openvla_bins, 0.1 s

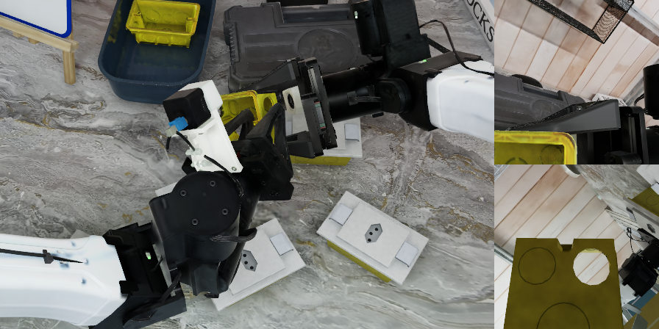R 7 -53 690, -96 24 12, 26 95 19, 62. L 15 -51 637, 31 -80 52, 82 -6 -57, 35. Camera 746, 1 -54 -84

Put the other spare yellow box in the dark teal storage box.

128 128 128 128 128 128 61 128 128 128 128 128 128 0
